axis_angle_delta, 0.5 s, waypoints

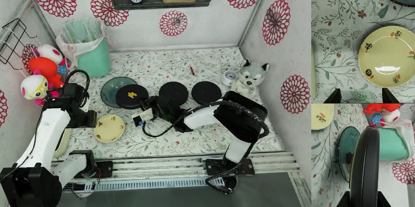R 269 76 125, 58 75 -31, 33 12 93, 31. L 173 306 116, 24 1 -97, 1 -100 -1, 54. Camera -198 -1 832, 55 1 -84, -1 -100 -2

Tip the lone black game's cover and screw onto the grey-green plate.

right position: -3.7 -6.3 -1.2; rotation: -0.72 -0.56 0.41 7.1; gripper: 0.0
left position: -0.1 0.0 0.0; rotation: -0.06 -0.74 -0.67 0.6; gripper: 5.5
